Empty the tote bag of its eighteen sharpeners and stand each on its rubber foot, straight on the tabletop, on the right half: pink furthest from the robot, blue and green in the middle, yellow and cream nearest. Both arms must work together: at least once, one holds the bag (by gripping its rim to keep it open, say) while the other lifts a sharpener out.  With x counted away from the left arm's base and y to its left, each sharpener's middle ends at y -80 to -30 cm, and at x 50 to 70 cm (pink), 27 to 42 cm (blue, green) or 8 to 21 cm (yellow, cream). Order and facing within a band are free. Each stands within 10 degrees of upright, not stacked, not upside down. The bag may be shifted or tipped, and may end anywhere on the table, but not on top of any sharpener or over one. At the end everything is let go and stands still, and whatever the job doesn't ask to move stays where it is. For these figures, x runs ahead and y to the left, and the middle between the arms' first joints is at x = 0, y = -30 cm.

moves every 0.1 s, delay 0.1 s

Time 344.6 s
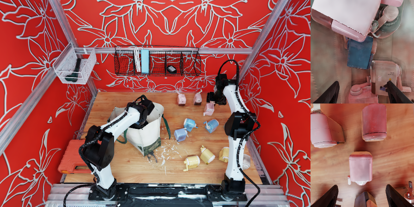C549 R595688414506596528598500479073 L462692363474594521576507564073

L490525510501502498500
L496516512503502497500
L498514511502502497500
L500514510502502497500
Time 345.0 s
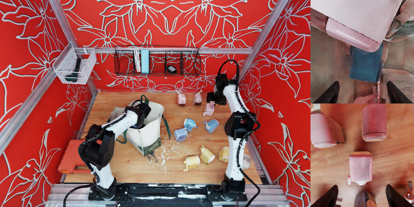C549 R595688414506596528598500479073 L458700364473594520576508564073

L499514509501502497500
L499514508500502498500
L501511508
L501512508
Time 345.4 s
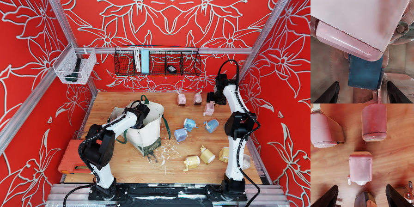C549 R595688414506596528598500479073 L457702365474594522577506564073

L500515506
L499518506
L499518505
L500515505
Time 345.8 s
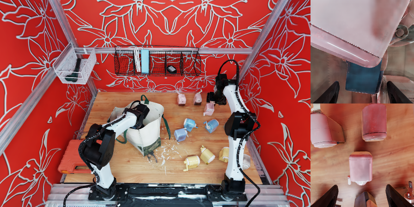C549 R595688414506596528598500479073 L457703366474594523577505564073

L501512504
L501510503
L500510503
L500509502
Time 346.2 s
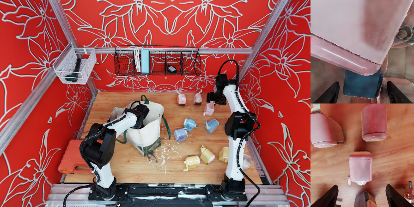C549 R595688414506596528598500479073 L457705367475594523577505564073

L501505501
L501502500
hold
hold
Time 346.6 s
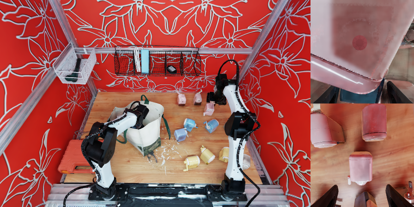C549 R595688414506596528598500479073 L457707367475594522578506563073

hold
hold
L500500500500500500460
L500500500500500500460
L500499500500500500460
